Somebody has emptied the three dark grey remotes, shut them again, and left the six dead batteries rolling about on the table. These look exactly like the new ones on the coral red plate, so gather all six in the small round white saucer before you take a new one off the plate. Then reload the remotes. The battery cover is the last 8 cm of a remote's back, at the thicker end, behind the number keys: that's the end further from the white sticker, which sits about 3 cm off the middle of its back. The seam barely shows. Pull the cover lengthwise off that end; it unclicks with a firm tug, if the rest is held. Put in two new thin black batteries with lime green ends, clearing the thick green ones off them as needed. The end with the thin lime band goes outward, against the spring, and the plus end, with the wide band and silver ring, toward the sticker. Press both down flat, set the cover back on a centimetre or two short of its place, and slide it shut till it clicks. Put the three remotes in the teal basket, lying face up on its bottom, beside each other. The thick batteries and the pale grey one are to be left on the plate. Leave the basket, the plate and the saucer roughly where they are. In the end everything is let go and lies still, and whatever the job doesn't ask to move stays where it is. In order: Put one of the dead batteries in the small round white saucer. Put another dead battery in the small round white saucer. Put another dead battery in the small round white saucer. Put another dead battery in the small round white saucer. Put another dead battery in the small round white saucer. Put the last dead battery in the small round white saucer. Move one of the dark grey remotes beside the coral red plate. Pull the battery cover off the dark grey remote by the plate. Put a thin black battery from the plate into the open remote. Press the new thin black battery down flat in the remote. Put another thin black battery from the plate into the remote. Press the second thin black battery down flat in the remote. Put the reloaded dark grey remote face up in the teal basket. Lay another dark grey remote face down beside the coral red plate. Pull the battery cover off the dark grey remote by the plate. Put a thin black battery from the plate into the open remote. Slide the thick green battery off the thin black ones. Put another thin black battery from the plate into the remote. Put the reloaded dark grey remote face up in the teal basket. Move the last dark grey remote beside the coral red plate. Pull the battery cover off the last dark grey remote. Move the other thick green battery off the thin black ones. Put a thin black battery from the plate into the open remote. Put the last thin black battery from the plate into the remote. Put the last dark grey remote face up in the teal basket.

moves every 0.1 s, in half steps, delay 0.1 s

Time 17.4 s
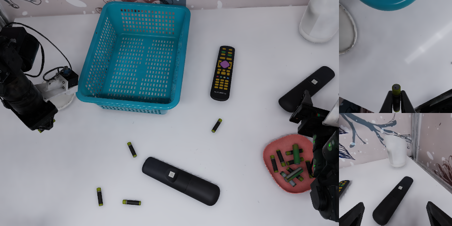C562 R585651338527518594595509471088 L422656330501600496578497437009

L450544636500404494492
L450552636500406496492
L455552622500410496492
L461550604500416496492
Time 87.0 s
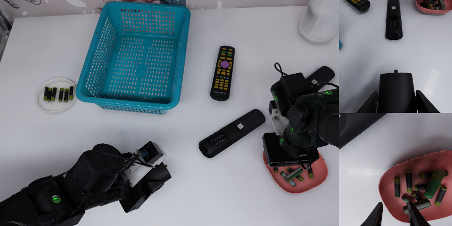C562 R557671306500600497600500506030 L486664299563568538553498415050

R505532518500496500489
R507536520
R505536514
R504532510
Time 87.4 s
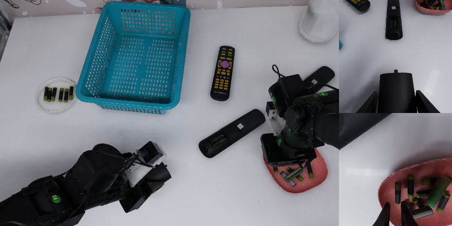C562 R557674307500600498600500508014 L486664299563568538553498415050

R506530506
R506530506
R506530504
R506528506
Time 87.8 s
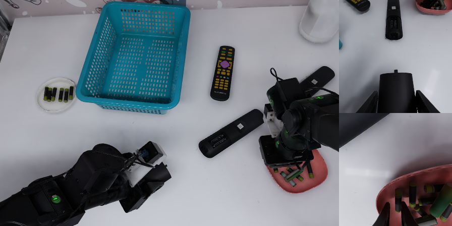C562 R557677308500600498600500509014 L486664299563568538553498415050

R506522506
R506518504
R506518504
R506518504
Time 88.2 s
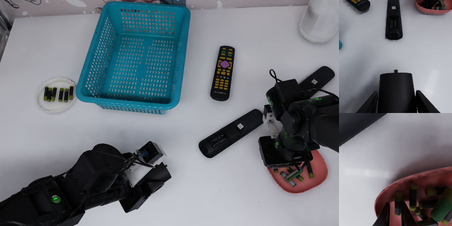C562 R557678308501600498600499509014 L486664299563568538553498415050

R504516504
R504516502
R504512502
R502504500
